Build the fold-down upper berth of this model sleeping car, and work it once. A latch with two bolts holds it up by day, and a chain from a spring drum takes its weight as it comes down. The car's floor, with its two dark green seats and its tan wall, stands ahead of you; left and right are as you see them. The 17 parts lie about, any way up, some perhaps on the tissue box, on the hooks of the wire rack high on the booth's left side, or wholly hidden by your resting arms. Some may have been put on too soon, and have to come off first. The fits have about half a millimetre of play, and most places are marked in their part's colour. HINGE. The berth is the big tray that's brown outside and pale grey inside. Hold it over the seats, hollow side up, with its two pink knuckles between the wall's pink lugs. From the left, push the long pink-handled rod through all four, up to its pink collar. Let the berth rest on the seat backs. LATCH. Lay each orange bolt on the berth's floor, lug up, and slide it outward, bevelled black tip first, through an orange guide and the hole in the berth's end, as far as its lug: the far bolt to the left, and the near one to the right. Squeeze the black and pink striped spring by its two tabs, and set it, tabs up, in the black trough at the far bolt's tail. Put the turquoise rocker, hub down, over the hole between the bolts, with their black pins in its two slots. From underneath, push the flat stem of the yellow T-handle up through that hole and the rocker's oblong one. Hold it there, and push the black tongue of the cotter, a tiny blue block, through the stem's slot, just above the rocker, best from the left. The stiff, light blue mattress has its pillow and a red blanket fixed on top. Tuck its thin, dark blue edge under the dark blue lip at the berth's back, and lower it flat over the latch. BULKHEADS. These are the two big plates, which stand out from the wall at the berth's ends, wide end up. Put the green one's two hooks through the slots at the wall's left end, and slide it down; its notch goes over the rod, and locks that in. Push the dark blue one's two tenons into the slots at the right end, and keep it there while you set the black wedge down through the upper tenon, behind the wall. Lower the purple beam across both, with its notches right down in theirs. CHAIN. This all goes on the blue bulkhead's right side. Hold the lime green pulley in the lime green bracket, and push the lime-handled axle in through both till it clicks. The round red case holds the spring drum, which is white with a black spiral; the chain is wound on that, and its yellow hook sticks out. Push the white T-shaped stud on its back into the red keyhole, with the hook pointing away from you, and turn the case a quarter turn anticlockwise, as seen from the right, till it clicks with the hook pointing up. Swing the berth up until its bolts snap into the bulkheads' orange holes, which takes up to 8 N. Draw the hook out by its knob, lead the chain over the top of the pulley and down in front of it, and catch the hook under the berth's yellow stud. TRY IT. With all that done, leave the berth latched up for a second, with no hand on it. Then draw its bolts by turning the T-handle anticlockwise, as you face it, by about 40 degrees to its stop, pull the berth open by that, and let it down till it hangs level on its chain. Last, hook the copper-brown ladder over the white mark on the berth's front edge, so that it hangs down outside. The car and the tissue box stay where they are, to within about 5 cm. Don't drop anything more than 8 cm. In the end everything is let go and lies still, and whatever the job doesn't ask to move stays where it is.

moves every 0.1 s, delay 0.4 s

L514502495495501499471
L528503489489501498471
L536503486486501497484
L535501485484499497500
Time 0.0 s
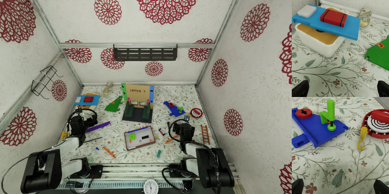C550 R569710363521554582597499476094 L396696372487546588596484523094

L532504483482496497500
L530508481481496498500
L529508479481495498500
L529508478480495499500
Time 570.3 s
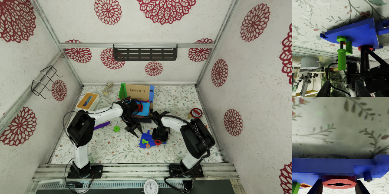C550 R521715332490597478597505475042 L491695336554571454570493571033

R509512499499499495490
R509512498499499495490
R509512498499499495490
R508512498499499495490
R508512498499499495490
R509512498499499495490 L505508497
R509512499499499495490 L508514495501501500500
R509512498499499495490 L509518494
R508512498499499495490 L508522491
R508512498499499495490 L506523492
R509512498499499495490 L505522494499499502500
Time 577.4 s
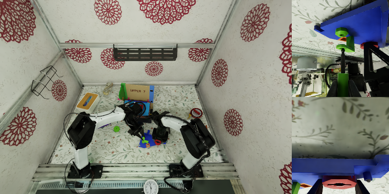C550 R521715332490597478596504474042 L496695331554571455571491570014

R509512498499499495490 L498504495497500502490
R509512498499499495490 L498504495497500502490
R509512498499498495490 L498504496
R509512498499499495490 L499504497
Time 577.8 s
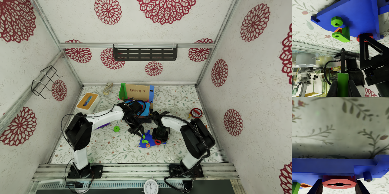C550 R521715332490597478596504474042 L497690332555571456570489570014

R509512498499498495490 L499504497
R509512498499498495490 L499504498
R508512498499498495490 L499504499
R509512498499498495490 L499504499
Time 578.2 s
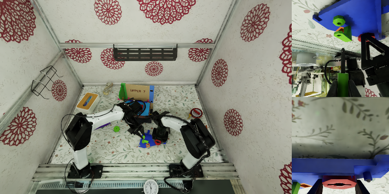C550 R521715332490597478596504474042 L496690331554571455570491571014

R509512498499499495490 L498504499
R509512498499499495490 L499504499
R509512498499498495490 L499503500
R508512498499498495490 L500502501
R509512498499498495490 L500502501
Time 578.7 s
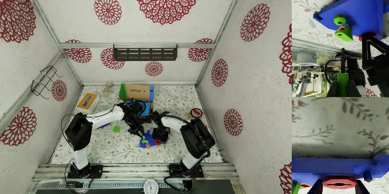C550 R521715332490597478596504474042 L496690331554571455570491571014

R509512498499498495490 L500502501
R509512498499499495490
R509512498499498495490
R509512498499498495490
R508512498499498495490
R508512498499498495490
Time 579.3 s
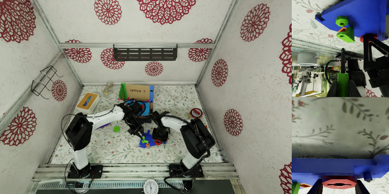C550 R521715332490597478596504474042 L496691330554571454570492571014

R509512498499499495490 L490503497507505500490
R509512498499499495490 L480505493514510500490
R509512498499499495490 L471507491521514500490
R509512498499498495490 L468501494527517498490
R509512498499499495490 L469498499530518497490
R509512498499498495490 L470500502530519497490
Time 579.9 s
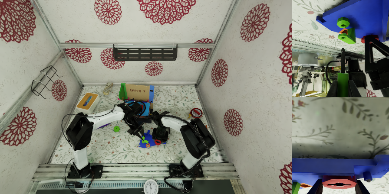C550 R521715332490597478596504474042 L495693329552571453572493570014

R509512498499498495490 L469504505530519498490
R508512498499498495490 L468506507530519499490
R509512498499498495490 L468505510531519499490
R509512498499498495490 L468504512531519498490
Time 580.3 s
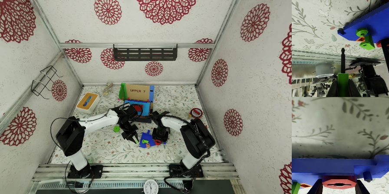C550 R521715332490597478596504474042 L485695325546579460580482557014

R509512498499499495490 L468504516531518498490
R508512498499498495490 L468504518531518498490
R509512498499498495490 L469504520532518499490
R509512498499498495490 L469504521532519499490
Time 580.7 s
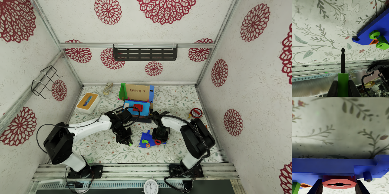C550 R521715332490597478596504474042 L475698323541586470589471536014

R509512498499499495490 L469503522532519499490
R509512498499498495490 L469503523532519499490
R508512498499498495490 L470502524532519500490
R509512498499498495490 L470502524532519500490
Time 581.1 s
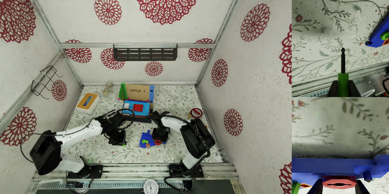C550 R521715332490597478596504474042 L465701323538591484592464513014

R509512498499498495490 L471501525532520500490
R509512498499499495490 L471501526533520501490
R509512498499498495490 L471500528533520501490
R509512498499498495490 L471500529533521501490
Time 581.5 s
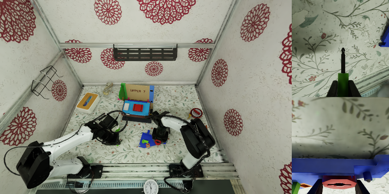C550 R521715332490597478596504474042 L454703326538592499592462490014

R509512498499498495490 L471499530533521501490
R508512498499498495490 L474498529533523501490
R509512498499498495490 L475497530533524501490
R509512498499499495490 L476496532533524501490
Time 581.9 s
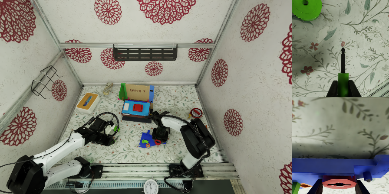C550 R521715332490597478596504474042 L444706330540590515588466468014

R509512498499499495490 L477495534533525501490
R508512498499498495490 L480495533532524502490
R508512498499498495490 L488492528528521502490
R509512498499499495490 L492495524525518502490
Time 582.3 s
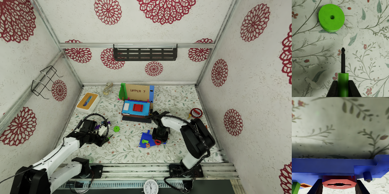C550 R521715332490597478596504474042 L433709335543585529582475449014

R509512498499499495490 L493497522522515502490
R509512498499499495490 L492502520519512502490
R509512498499498495490 L494502516516509502490
R509512498499498495490 L497500514514506502490
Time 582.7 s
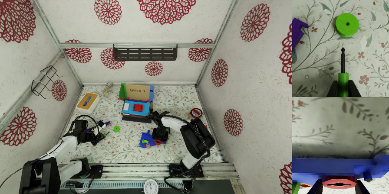C550 R521715332490597478596504474042 L426711342549579537573486433014

R509512498499498495490 L499500513512504501490
R508512498499498495490 L498500512510503501490
R509512498499498495490 L498501511509502501490
R509512498499498495490 L497501511509501501490
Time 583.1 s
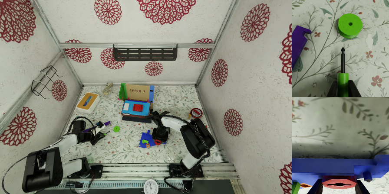C550 R521715332490597478596504474042 L424714344553575540567492426014

R509512498499499495490 L498499511508501501490
R509512498499498495490 L497497511508501501490
R508512498499498495490 L497496509507501502490
R509512498499498495490 L497496508506501502490
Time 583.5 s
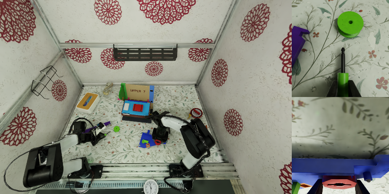C550 R521715332490597478596504474042 L424717345554574540565494424014

R509512498499498495490 L497496507506501502490
R509512498499499495490 L497496507506500502490
R509512498499498495490 L497496506505500502490
R509512498499498495490 L497497505504500501490
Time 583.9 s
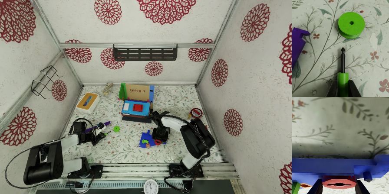C550 R521715332490597478596504474042 L424717345555573542565495424014

R509512498499498495490 L498496504503500501490
R509512498499498495490 L499497503
R508512498499498495490 L500498501
R509512498499498495490
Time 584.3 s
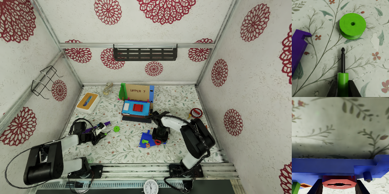C550 R521715332490597478596504474042 L424717346554572543564498423014

R509512498499498495490
R509512498499499495490
R509512498499498495490 L500502500
R509512498499498495490 L500504500
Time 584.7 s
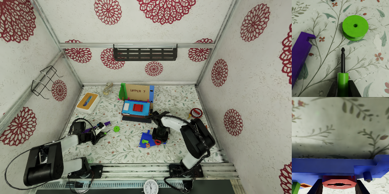C550 R521715332490597478596504474042 L424716347553571545564500423014

R509512498499498495490 L500506500
R509512498499498495490 L501508499
R508512498499498495490 L501509498
R508512498499498495490 L500509499
R509512498499498495490 L500508498
R509512498499499495490 L500508496
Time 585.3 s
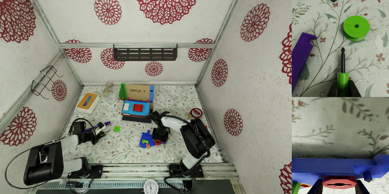C550 R521715332490597478596504474042 L423717348553571546564501423014

R509512498499499495490 L500500500500500500490
R509512498499498495490
R509512498499498495490
R509512498499498495490
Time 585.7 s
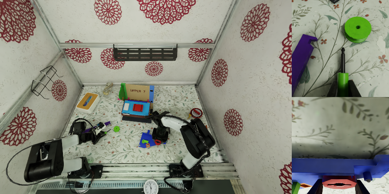C550 R521715332490597478596504474042 L424717349554570547564502423014

R509512498499498495490 L500500500500500500521
R509512498499498495490 L500500500500500500521
R509512498499498495490 L500500500500500500517
R508512498499498495490
R509512498499498495490
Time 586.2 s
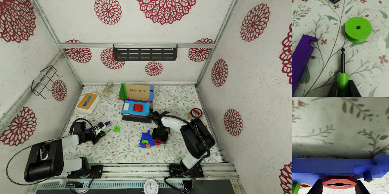C550 R521715332490597478596504474042 L424717349554570547564502423015

R509512498499498495490
R509512498499499495490 L494493494
R508512498499498495490 L488485489
R509512498499498495490 L483478484
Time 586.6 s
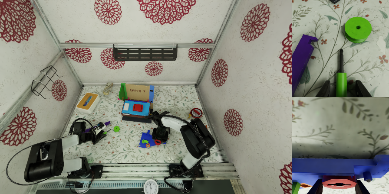C550 R521715332490597478596504474042 L424717349554570547564502423034

R509512498499499495490 L485475482
R509512498499499495490 L494484484497503498500
R509512498499498495490 L502493486496504497500
R509512498499498495490 L507500489496504497500
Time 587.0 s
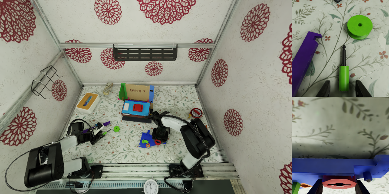C550 R521715332490597478596504474042 L420715348552570549566505425034

R509512498499498495490 L504499494497502497500
R509512498499498495490 L503498498498501498500
R508512498499498495490 L502497499
R508512498499498495490 L501497501
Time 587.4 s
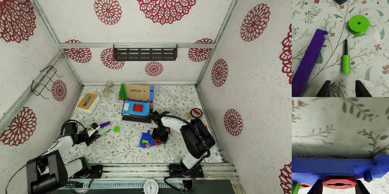C550 R521715332490597478596504474042 L417710344552570549565505424034

R509512498499498495490 L501497502
R509512498499499495490
R509512498499499495490
R509512498499498495490
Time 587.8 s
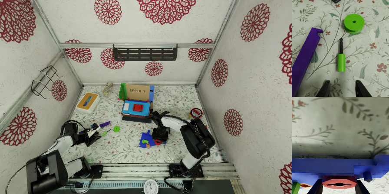C550 R521715332490597478596504474042 L417710343553570547564503423034

R509512498499498495490
R509512498499498495490 L513500507501506498540
R509512498499498495490 L525499514502510497540
R509512498499498495490 L532498519502513496525
R508512498499498495490 L523496518504508497505
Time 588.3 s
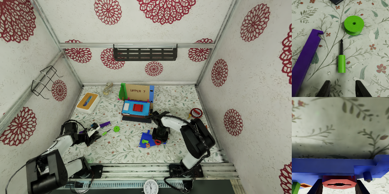C550 R521715332490597478596504474042 L418709343554570547564502423034

R508512498499498495490 L518495518504506497500
R509512498499499495490 L516496516504505498500
R509512498499499495490 L517497515503506498500
R509512498499499495490 L514497513503505498500
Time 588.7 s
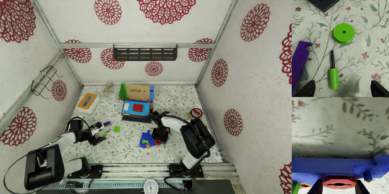C550 R521715332490597478596504474042 L425710346561569539555499416077

R509512498499498495490 L512497512503503498500
R509512498499499495490 L510497510502503498500
R509512498499498495490 L510498508502503499500
R508512498499498495490 L509498508502503499500
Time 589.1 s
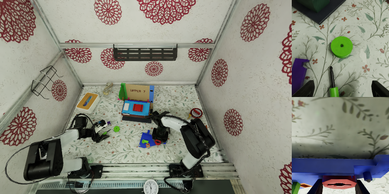C550 R521715332490597478596504474042 L430710350565567536548500412078

R509512498499498495490 L509498507502503499500
R509512498499499495490 L508499507502502499500
R509512498499499495490 L505499505
R508512498499498495490 L503499504
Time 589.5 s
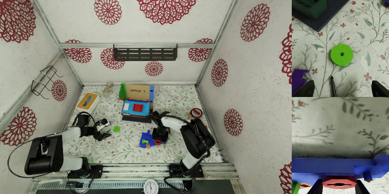C550 R521715332490597478596504474042 L433709352568566534545500411078

R509512498499498495490 L502499503
R509512498499499495490 L502499503
R509512498499499495490 L502499502
R509512498499498495490 L502499502
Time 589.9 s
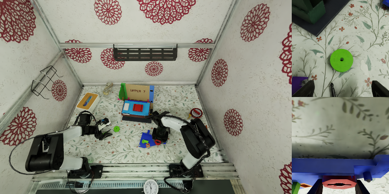C550 R521715332490597478596504474042 L435709353569565533543500410078

R509512498499498495490 L501500502
R508512498499498495490
R508512498499498495490
R509512498499498495490
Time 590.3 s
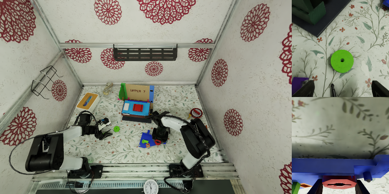C550 R521715332490597478596504474042 L435709353569565533543501410078

R509512498499499495490
R509512498499499495490
R509512498499498495490 L508508502499500499500
R509512498499498495490 L514513505
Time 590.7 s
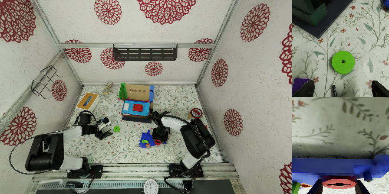C550 R521715332490597478596504474042 L436709354569564534543501410078

R509512498499498495490 L516516506498500499500
R509512498499498495490 L512516506
R509512498499498495490 L507514506
R509512498499498495490 L505514505
R508512498499498495490 L502512504500497501500
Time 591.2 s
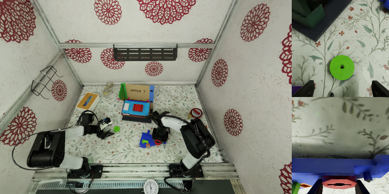C550 R521715332490597478596504474042 L439710355571563531541500409078

R508512498499498495490 L501512503500497502500
R509512498499498495490 L501512503500497502500
R509512498499499495490 L502512502500498503500
R509512498499499495490 L501512502500498503500
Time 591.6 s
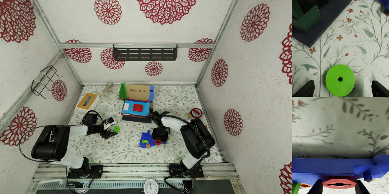C550 R521715332490597478596504474042 L443714356572562530540498408078

R509512498499498495490 L499510501500498503500
R509512498499498495490 L497508501500497503500
R509512498499498495490 L496507500500497503500
R509512498499498495490 L495507499500498503500
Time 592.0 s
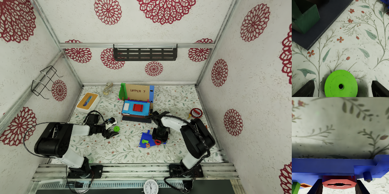C550 R521715332490597478596504474042 L445716358573562530540498408078

R509512498499498495490 L495508497499498503500
R508512498499498495490 L495508496499498503500
R508512498499498495490 L496507497499498503500
R509512498499498495490 L497504499
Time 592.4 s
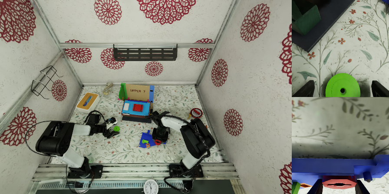C550 R521715332490597478596504474042 L446716359573561531541499409078

R509512498499499495490 L498501501
R509512498499499495490
R509512498499498495490
R509512498499498495490
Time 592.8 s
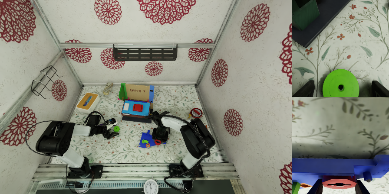C550 R521715332490597478596504474042 L445718358571563532542499409078

R509512498499498495490 L500500500500500500460
R508512498499498495490 L500500500500500500460
R509512498499498495490 L500500499500500500460
R509512498499499495490 L500500499499500500460
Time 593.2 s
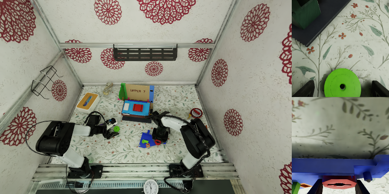C550 R521715332490597478596504474042 L445718358570563532542499409078

R509512498499499495490 L500500499500500500460
R509512498499498495490 L500500499500500500460
R509512498499498495490
R509512498499498495490
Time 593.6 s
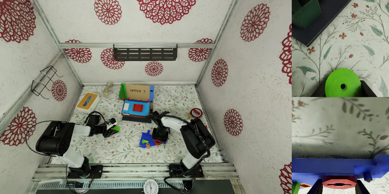C550 R521715332490597478596504474042 L445718358570563533542500409043

R508512498499498495490
R508512498499498495490
R509512498499498495490
R509512498499499495490
R509512498499499495490
R509512498499498495490
R509512498499499495490 L500489499
R509512498499498495490 L500477499
R509512498499498495490 L501467500
R509512498499498495490 L501462503
R509512498499498495490 L501472505
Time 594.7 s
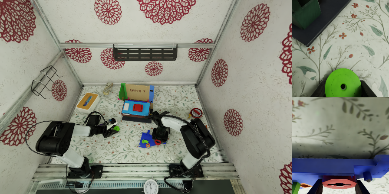C550 R521715332490597478596504474042 L445718358570563533543500410043

R508512498499498495490 L501485504
R508512498499498495490 L501494502
R509512498499498495490 L501495504
R509512498499499495490 L502493507
